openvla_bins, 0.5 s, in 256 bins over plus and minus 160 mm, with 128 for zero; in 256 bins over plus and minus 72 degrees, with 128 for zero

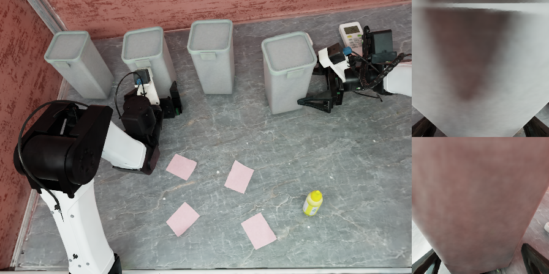R 237 -128 770, -95 8 29, 7 -88 47, 92. L -131 -132 834, 3 -76 65, 99 -8 -13, 92. Camera 697, -16 -46 -87

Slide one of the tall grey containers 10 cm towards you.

121 128 130 129 127 126 255 128 128 128 129 127 128 189
